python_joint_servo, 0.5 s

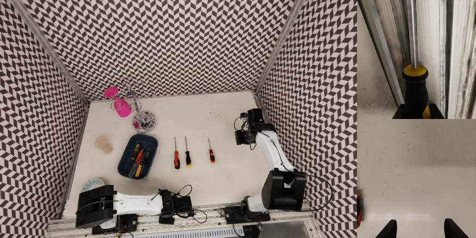R joints -7 85 65 -51 -3 -8, 327 -338 131, 34 0 -94, 1 -100 0, 50. L joints -84 93 49 -47 -1 13, 28 59 14, 0 2 -100, -99 12 0, 25. Camera -93 -8 993, 55 -1 -84, -7 -100 -3
right.servo_j([-0.124, 1.479, 1.138, -0.882, -0.052, -0.131])
right.gripper.move(0.050)
left.servo_j([-1.470, 1.629, 0.851, -0.816, -0.011, 0.223])
left.gripper.move(0.025)

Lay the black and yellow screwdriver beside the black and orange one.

left.servo_j([-1.310, 1.694, 1.120, -1.007, 0.030, 0.106])
left.gripper.move(0.000)
